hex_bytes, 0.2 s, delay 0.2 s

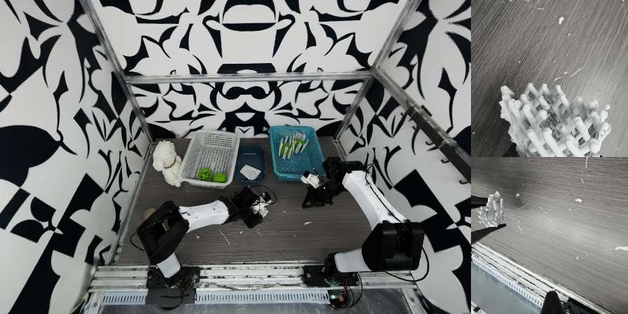R 276 744 352, -49 87 -7, 86 50 13, 0. L 94 846 346, 54 82 18, 50 -14 -85, 42. Camera 907, 0 78 63, 100 0 0

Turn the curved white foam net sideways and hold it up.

800800800800800800FFF81B80480577696C8A58D4
